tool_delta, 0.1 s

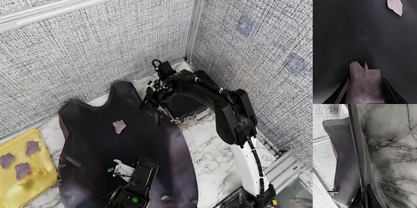R -67 642 383, -78 57 -25, 60 79 -10, 8. L -68 686 148, -9 78 62, 34 -56 75, 50. Camera 752, -1 85 53, 100 1 0

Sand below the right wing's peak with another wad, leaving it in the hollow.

R500500500500500500493 L507498493505500502461
